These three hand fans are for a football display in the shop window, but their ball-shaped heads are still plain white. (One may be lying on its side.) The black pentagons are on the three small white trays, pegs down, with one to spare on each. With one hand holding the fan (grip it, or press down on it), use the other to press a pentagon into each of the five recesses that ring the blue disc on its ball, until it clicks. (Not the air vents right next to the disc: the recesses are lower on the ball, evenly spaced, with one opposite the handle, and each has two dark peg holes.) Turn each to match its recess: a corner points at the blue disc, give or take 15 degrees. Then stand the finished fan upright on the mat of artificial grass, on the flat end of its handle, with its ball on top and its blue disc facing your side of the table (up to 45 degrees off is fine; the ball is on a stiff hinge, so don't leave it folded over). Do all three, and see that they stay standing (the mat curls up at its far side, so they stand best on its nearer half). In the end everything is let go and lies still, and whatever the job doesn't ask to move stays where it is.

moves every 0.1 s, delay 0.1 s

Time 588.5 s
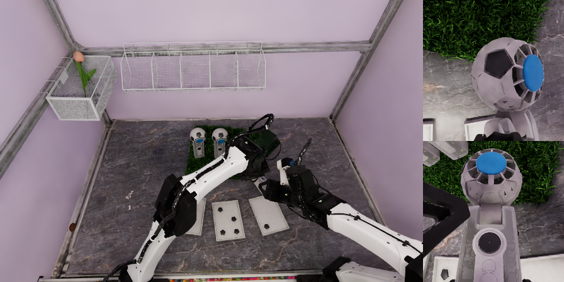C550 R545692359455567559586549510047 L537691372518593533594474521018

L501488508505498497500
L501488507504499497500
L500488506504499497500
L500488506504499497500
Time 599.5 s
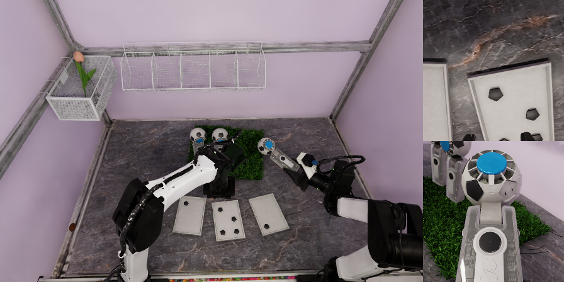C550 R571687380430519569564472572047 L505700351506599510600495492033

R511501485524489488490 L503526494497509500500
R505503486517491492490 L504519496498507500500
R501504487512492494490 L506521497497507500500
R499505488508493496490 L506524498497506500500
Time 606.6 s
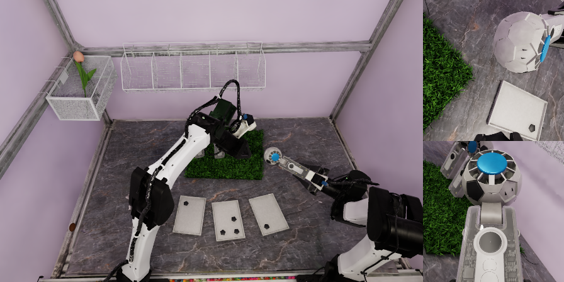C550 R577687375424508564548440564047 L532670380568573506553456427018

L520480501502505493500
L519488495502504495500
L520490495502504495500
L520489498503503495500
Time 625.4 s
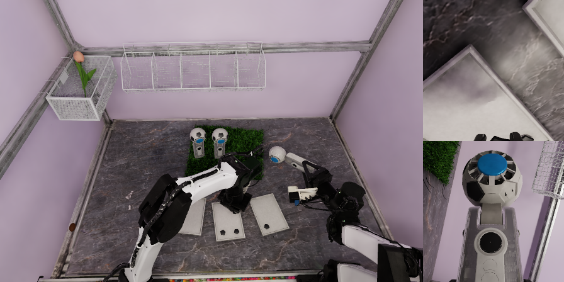C550 R580678373464508593476403499047 L519709344510599492588487453018

L510444513495473486500
L511444514495473486500
L512445515495473486500
L512447516494473486500
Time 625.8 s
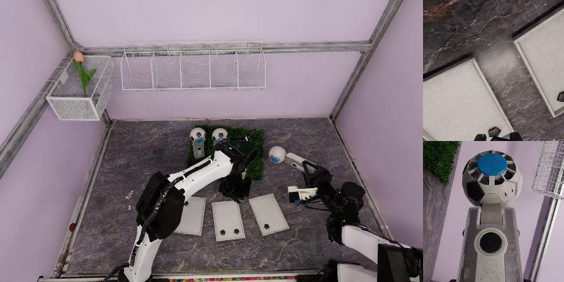C550 R580678373464508593476403499047 L523699350523597491594476477018

L512449517494473486500
L512454517493474487500
L512457518492474488500
L514461518492474488500
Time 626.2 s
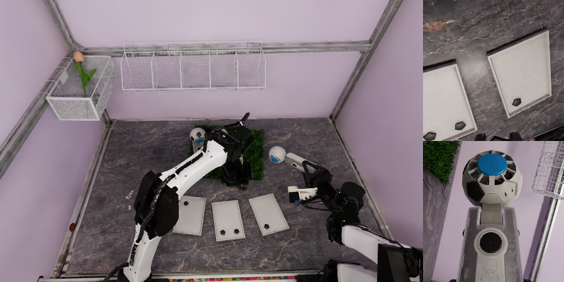C550 R580678373464508593476403499047 L528687358538592495592462505018

L514463519491473488500
L514463519492473488500
L515462521492473487500
L515462522492473487500
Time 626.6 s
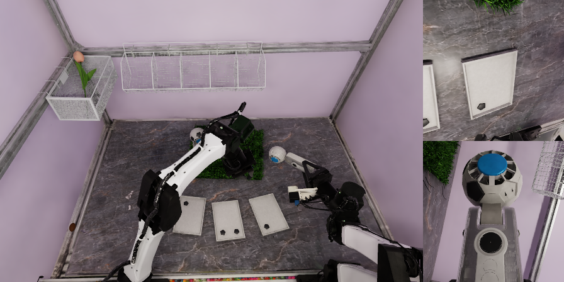C550 R580678373464508593476403499047 L532681364547588498585456530018

L517462524493473486500
L519463526494473486500
L520464527494473486500
L523466527494474485500
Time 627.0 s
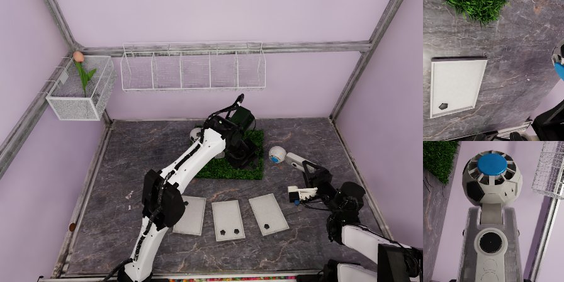C550 R580678373464508593476403499047 L537675372555584505570451553018

L525469526494474485500
L525476524494474486500
L524480521496476486500
L520481518498480488500
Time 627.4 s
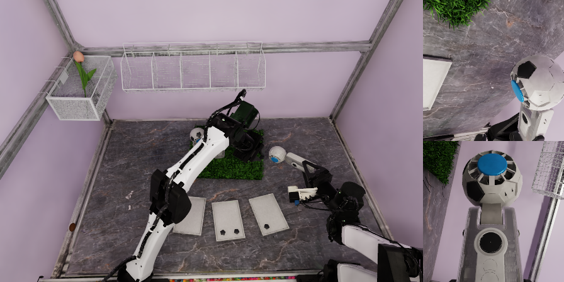C550 R580678373464508593476403499047 L543673379560579512553450569018

L518484513500484490500
L517484510501488492500
L514488508501491493500
L511489508502492494500
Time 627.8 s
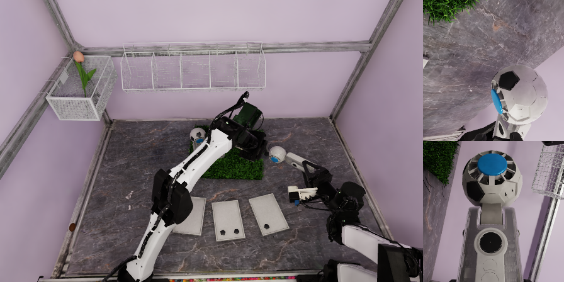C550 R580678373464508593476403499047 L548674382562576517540450577018

L510489507502493495500
L510489506502494495500
L511488505503494495500
L510488505503495495500
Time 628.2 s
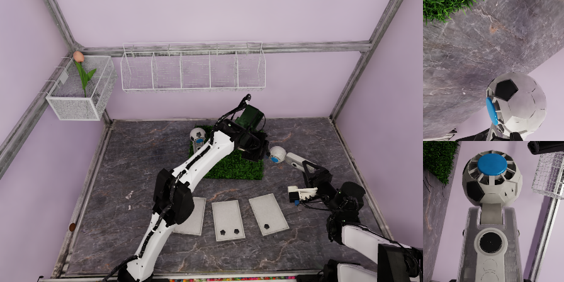C550 R580678373464508593476403499047 L550676384563575519535451579018

L507487504503496496500
L505484503503497496500
L504484503503497496500
L503484503503497497500
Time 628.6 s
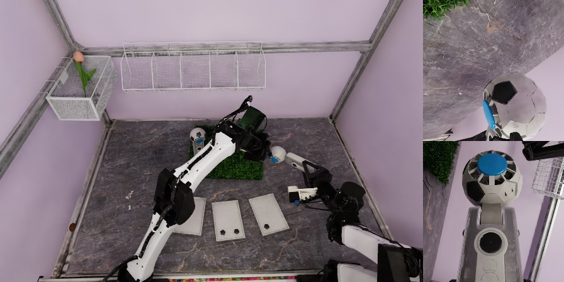C550 R580678373464508593476403499047 L551677384563575520533450580018

L503485502503497497500
L503485501503498497500
L502485500503499497500
L501487500502500498500
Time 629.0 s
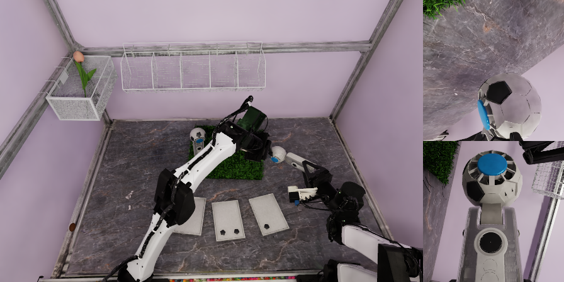C550 R580678373464508593476403499047 L552676385564574522531449580018

L499488500
L498488499
L498489499
L498490499
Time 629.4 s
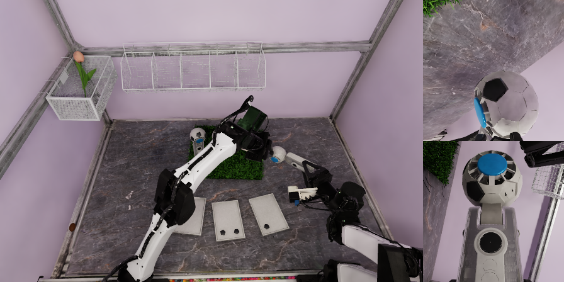C550 R580678373464508593476403499047 L552676385564573522531449580018

L498490499
L498491499
L498493499
L499497500
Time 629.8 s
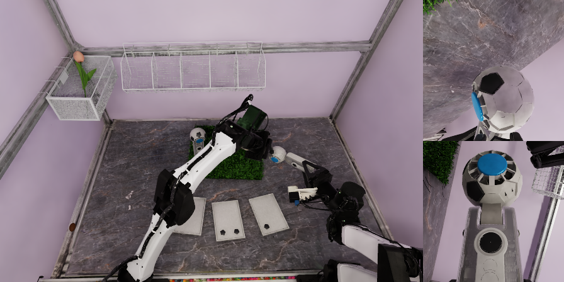C550 R580678373464508593476403499047 L552674385565573523530448580018

hold
L500503501
L500505501
L500504501
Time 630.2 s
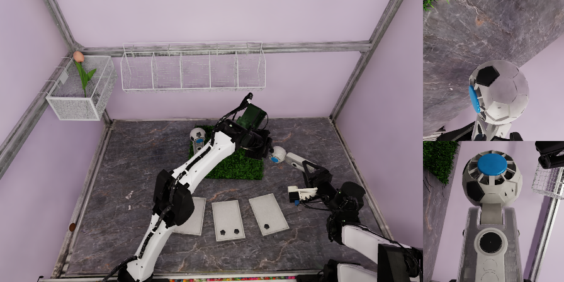C550 R580678373464508593476403499047 L552672384565572523530447579018

L500505501
L500505501
L501504501
L501504500
L501504500
L500505501
L500505501
L499506503
L498507505
L498508506500499500500
L500510505
L503512504
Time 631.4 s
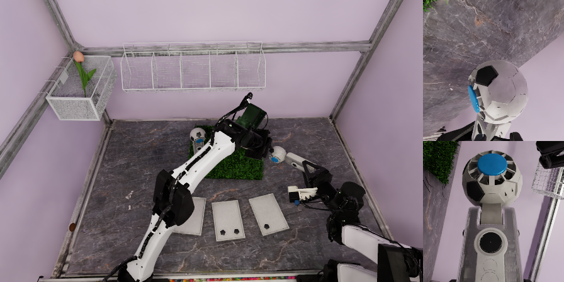C550 R580678373464508593476403499047 L552672385565572524530447579018

L506511503
L506508503
L504509503
L503509503
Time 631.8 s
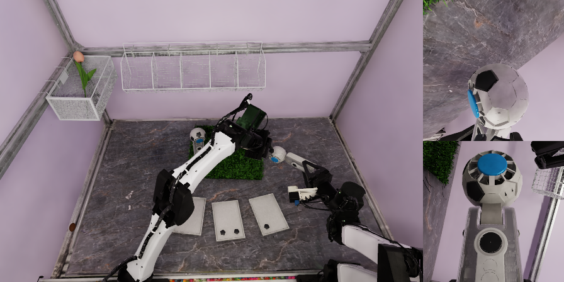C550 R580678373464508593476403499047 L552673385565572524530446579018

L503509503
L503509503
L503510503
L502510502
L502508501
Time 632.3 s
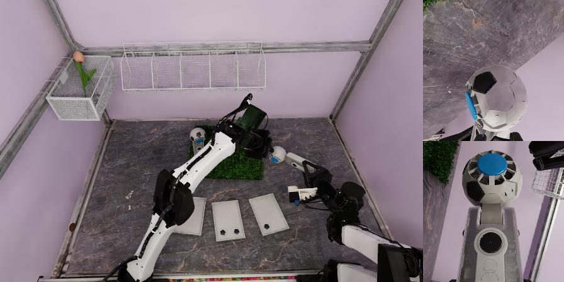C550 R580678373464508593476403499047 L553674386565572524530446579018

L501504501
L500503500
L500502499
hold
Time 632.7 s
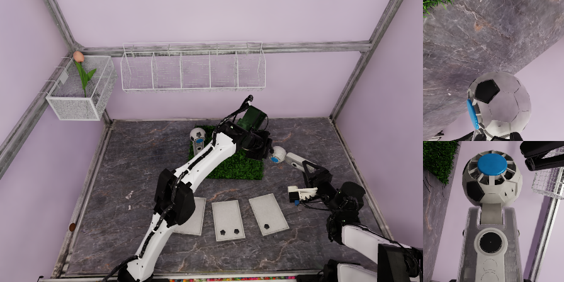C550 R580678373464508593476403499047 L553675386565572524529447579018

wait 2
L500501499
L501502499
L502502500
L503500500
L504500501
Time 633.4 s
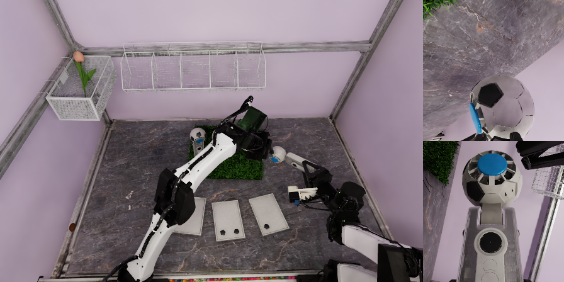C550 R580678373464508593476403499047 L553676386565572524529447580018

L504501501
L506502501
L507502501
L508504501
L508505502
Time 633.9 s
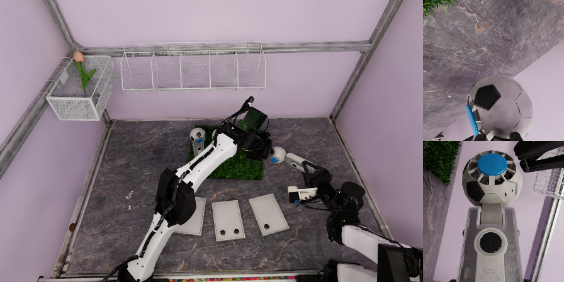C550 R580678373464509593476403500047 L554677387565572524529447580018

R500498500 L508506502
R500497499 L508506502
R499497499 L507506501
R498496499 L506505500
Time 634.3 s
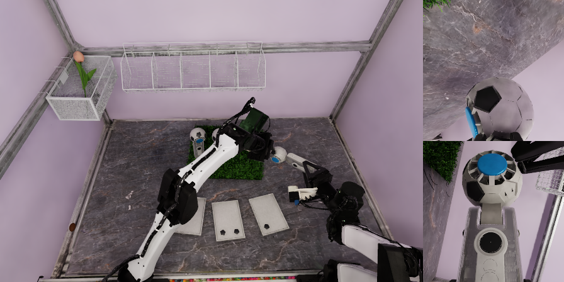C550 R581679373466510593476403501047 L555678387565572524529447580018

R498496499 L504504499
R498496499 L503503499
R499496499 L503502500
R499496499 L500499500
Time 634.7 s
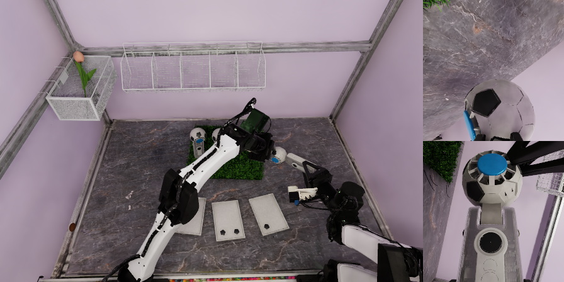C550 R580679373465510593476403501047 L556679388565572524529447580018

R498496499 L496497500
R498496499 L494496499
R498497499 L492496497
R498497499 L492496497
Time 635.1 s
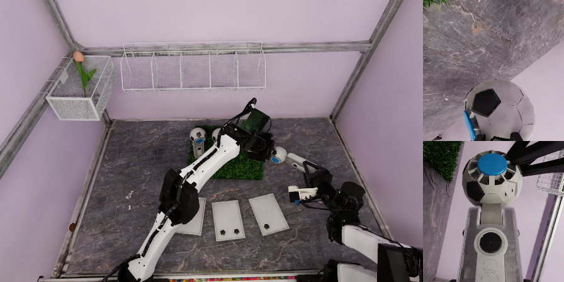C550 R581679373466510593476403501047 L556679388565572524529447579018

R498496499 L493496497
R498496499 L493495498
R498496499 L493495498
R498496499 L493495498
R498496499 L493495498
R498497500 L494495497
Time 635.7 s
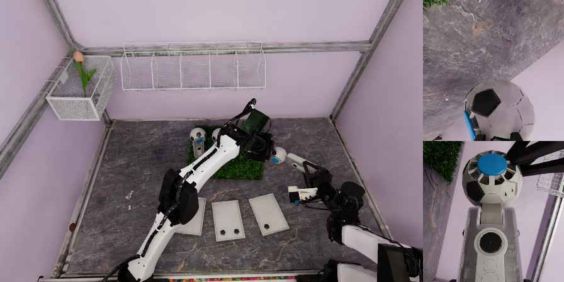C550 R581679373465510593476403501047 L556679387565572524529447579018

R499497500 L496496497
L497498497
L497500498
L498501499
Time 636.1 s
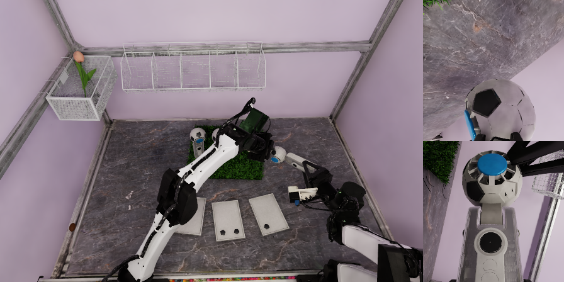C550 R580678372464508593476403499047 L555678387565572524529446579018

hold
R502501501
R502501501
R502501501
R502501501
R502501501
R502501501 L499500499499500501527
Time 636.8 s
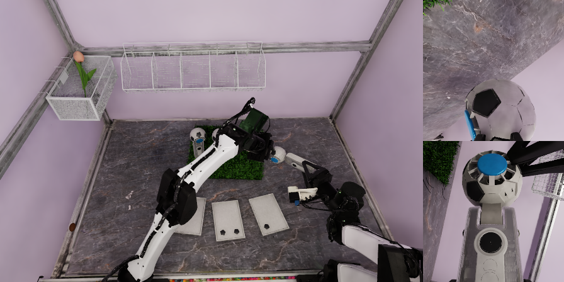C550 R580678372463508593476403499047 L555678387565572524530446579018

R502501501 L498499499499500501527
R501502500 L495493499500500500516
R501504500 L494487500
R501504500 L486480498
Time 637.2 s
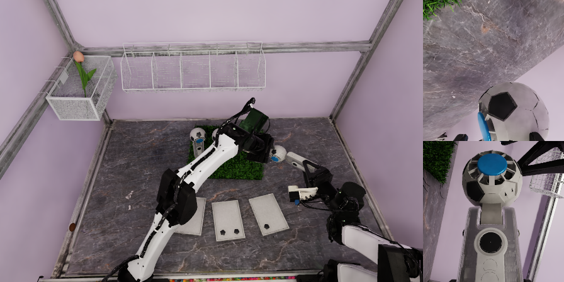C550 R580677373464507593477403498047 L554679385564574522531449580044

R501504500 L480472495
R502505500 L472466489502504501500
R503507500497502499490 L470460483503508502500
R503508500496502499490 L471461480503511503500
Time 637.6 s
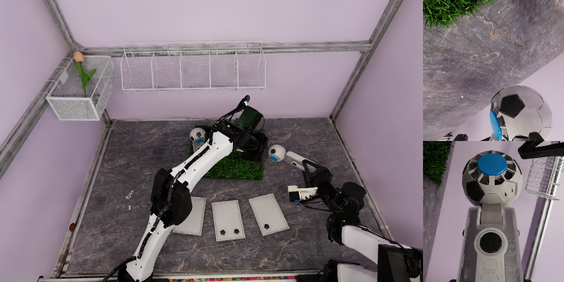C550 R579676372463505593477403496047 L546676383561577521533452581044

R503508500496501499490 L472473473502514504500
R502508500497501499490 L474483468502515505500
R501507501497501499490 L474492462502516506500
R500505500 L483493472502512503500
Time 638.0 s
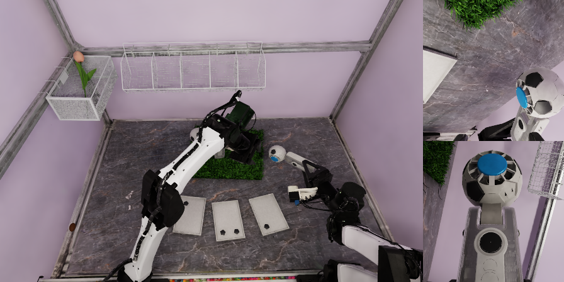C550 R580676372464507593476403498047 L535672374555583511548457576044

R501504500 L486497474503512502500
R500502500 L488502473503513502500
L485507467502515504500
L492500476503512501500
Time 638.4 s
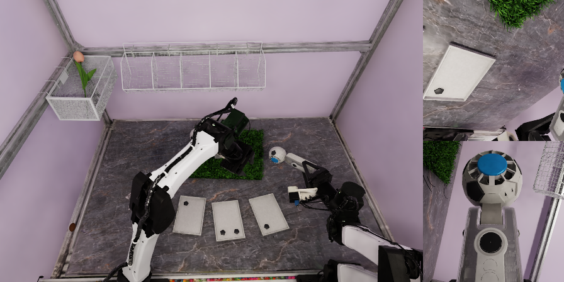C550 R580678372464509593476403500047 L529676365549587505558463572044

R497501502499501502490 L493501476504513502487
R494503504498503504490 L492506473504513503487
R492506506496505505490 L487512468503514505493
R496505506496505505490 L492506478504511502500
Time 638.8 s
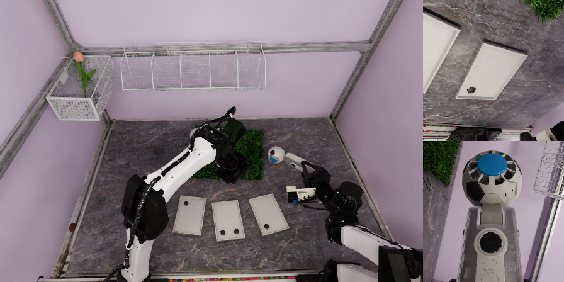C550 R578678373465509593476403501047 L524681356544590497569469565031

R498506506496507506490 L492507481505511502500
R498506507495509507490 L491511480505512503500
R494508507495509508490 L488517474504513505500
R497506506496508506490 L494510482505511503500
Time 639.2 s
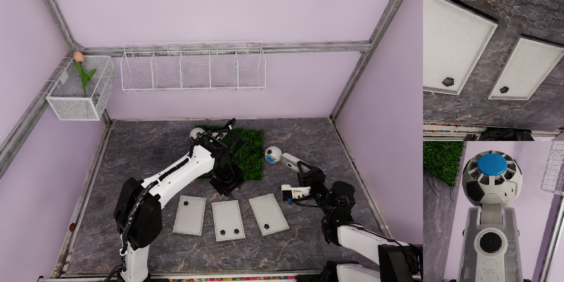C550 R575681374469513594481402507047 L518688346535593490580476556031

R499505506496509506490 L495511484505511503500
R499504506496510507490 L494514483505512503500
R495506506496511508490 L490521478504513505500
R498505505496509506490 L494515484504510503500
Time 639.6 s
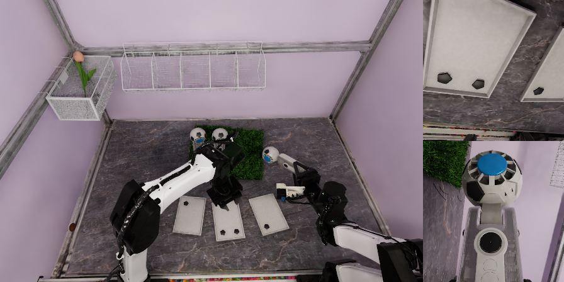C550 R572683374475516595485402512047 L514695337526595485587483546031

R499505504497510506490 L496517487505510503500
R498503504497511507490 L496520488505511503500
R494504504497511507490 L494524484505512504500
R496503504498509507490 L497519489504510503500
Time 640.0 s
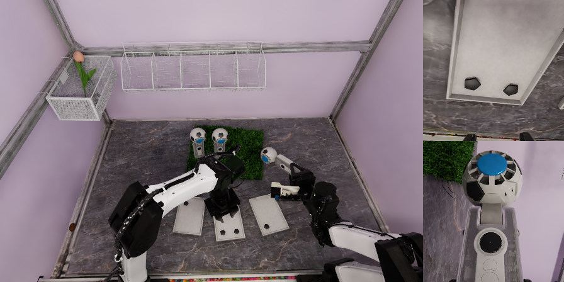C550 R570685374481519596489402517047 L510702331518597482592490538031

R500503502498510506490 L501517495505508501500
R500502501499511506490 L504515501505507500500
R498501500499510506490 L504518501504506500500
R498502500500509505490 L504518501503505501500
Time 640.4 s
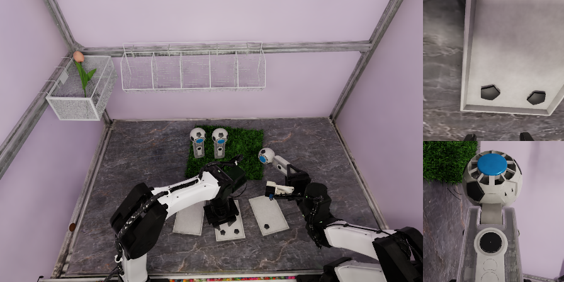C550 R568687374486521597494402520047 L508707328513597482595493530031

R501501501500509505490 L504519501503504501500
R501500501500508504490 L503519501502504501500
R501497502501507505490 L503518501502503501500
R500497502501506504490 L503516501501503501500
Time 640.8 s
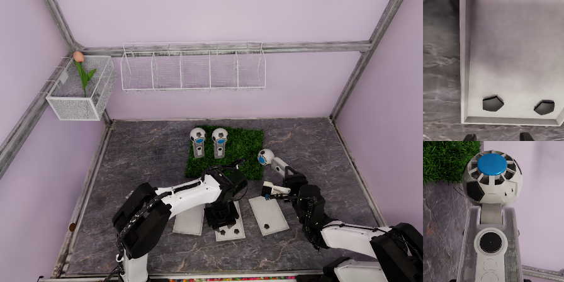C550 R567688373492522597497402522047 L508711327511598482596494526031

R499499502501505504490 L504516501501503501500
R499500501500505504490 L503516500501503502500
R499500502500504504490 L503513500501502501500
R500498502501503503490 L503510500
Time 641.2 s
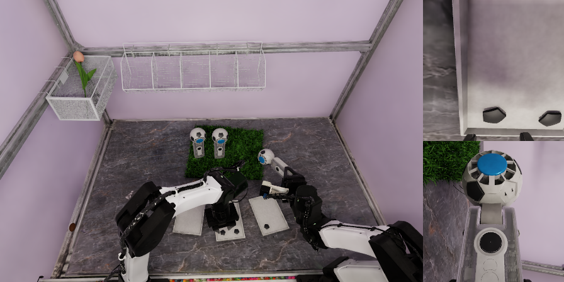C550 R566689372495522597499403522047 L508714327509598482597495524031

R501498503501502503490 L503508501
R500498502 L503507501
R500498502 L503507500
R500498502 L502506500
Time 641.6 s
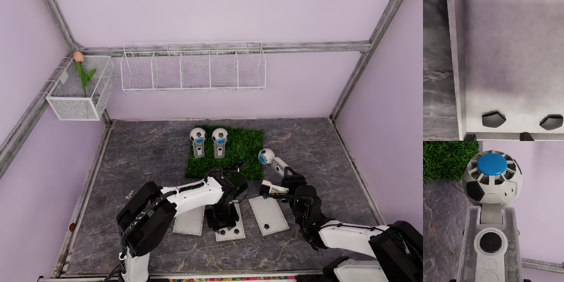C550 R566688373496522597500403522047 L508715327509598482597495523031

R500498502 L502504500
R500498502 L501502501
R500497502
R500497501
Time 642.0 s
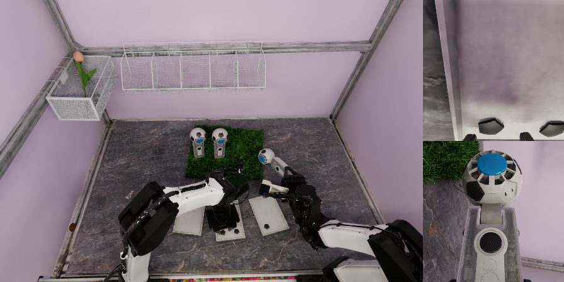C550 R566689373497523597502403523047 L509716327509598483597495523031

R500497501
R500497501
R500497501
hold
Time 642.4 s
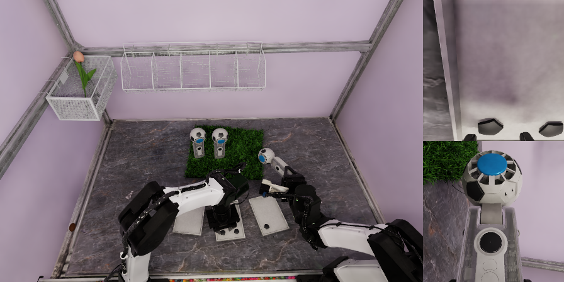C550 R566688373497522597502403522047 L509716327509598483597495523031

hold
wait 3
L498504498499500502500
L496508497498500503500
L495512497497500504500
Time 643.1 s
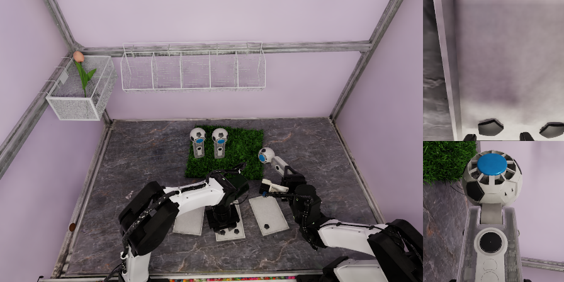C550 R566688373496522598503402522047 L509717327509598483597495523031

L495513496497500504500
L495512497497500504500
L495512497497500504500
L495512497497500504500
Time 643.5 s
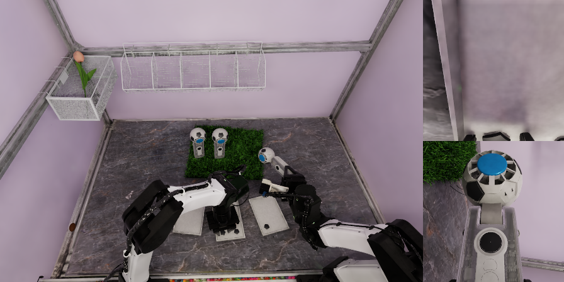C550 R566688373496522598503402522047 L508719327506598481597498523031

L495512497497500504500
L495511497498500503493
L496510497498500503493
L497509498499500502492
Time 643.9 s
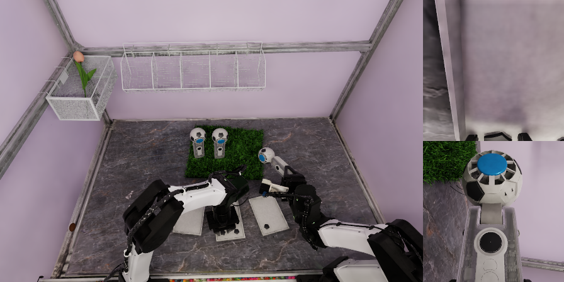C550 R566688373496522598503402522047 L508719327505598480597499522025

L498508498499500501495
L498508498499500501494
L498508498
L498508499499500501492
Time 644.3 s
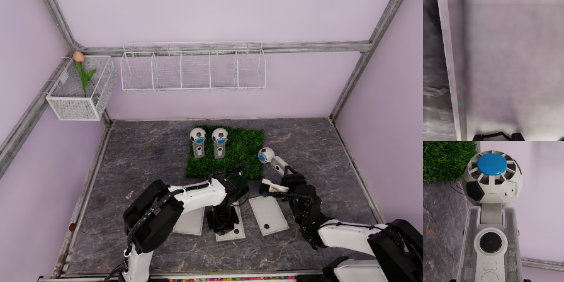C550 R566688373496522598503402522047 L508719327505598480597499523019

L498508499499500501494
L498508499499500501495
L498508499499500501495
L498507499499500501495
R494503498 L499502501499500501505
R487504496 L500497502
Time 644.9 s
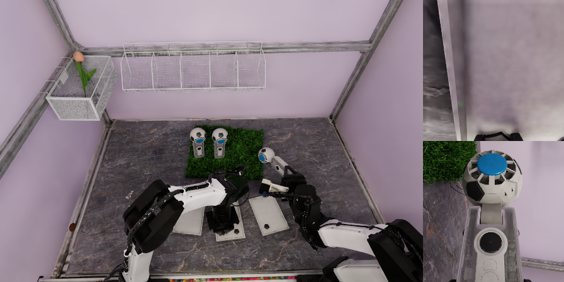C550 R566688373497521598502402522047 L508719327505598480597499523018

R488504497 L500485502501498501500
R494503499 L499474501502497500500
R501500500 L497460505506494498500
L497447509510491496500
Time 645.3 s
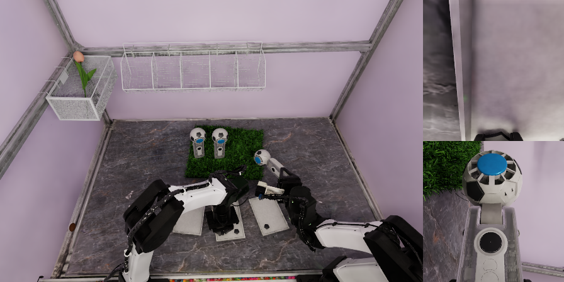C550 R563689372495522597501402522047 L506718326503598480597502524018

L497437513513489493500
L499449512511491494500
L501453514510490495500
L504455517510489496500
